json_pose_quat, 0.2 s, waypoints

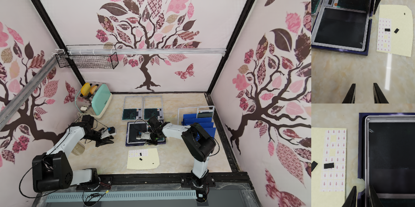R 235 6 40, -4 56 -83, 100 6 -1, 19. L 221 223 112, 10 -59 -80, -98 -18 1, 26. Camera -127 -62 892, 64 0 -77, -2 -100 -1
{"right": {"position": [0.235, 0.006, 0.040], "rotation": [0.219, -0.656, -0.695, -0.198], "gripper": 0.019}, "left": {"position": [0.221, 0.223, 0.112], "rotation": [0.207, 0.730, -0.605, 0.242], "gripper": 0.026}}

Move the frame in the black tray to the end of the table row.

{"right": {"position": [0.243, 0.010, 0.034], "rotation": [0.213, -0.655, -0.694, -0.212], "gripper": 0.018}, "left": {"rotation": [0.208, 0.730, -0.605, 0.241]}}
